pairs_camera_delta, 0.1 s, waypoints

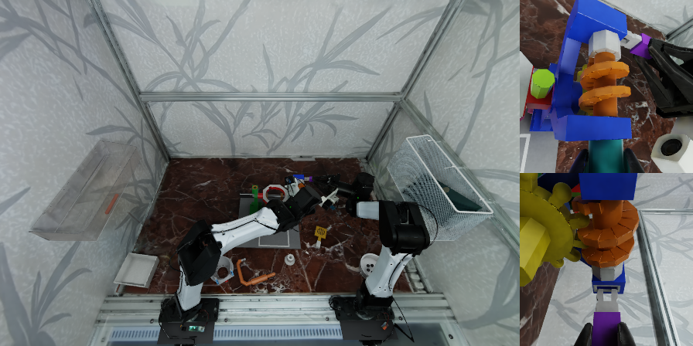R 230 31 891, -91 -31 26, 0 -64 -77, 19. L 167 110 820, 37 -13 92, 86 -31 -39, 23. Camera 894, 0 -64 -77

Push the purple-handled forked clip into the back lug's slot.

R: position x=-2 y=-1 z=+1 rotation rx=+0.1 ry=+0.2 rz=+0.1 grip=-19 | L: position x=+0 y=-3 z=+6 rotation rx=+0.4 ry=-1.0 rz=+0.7 grip=-23
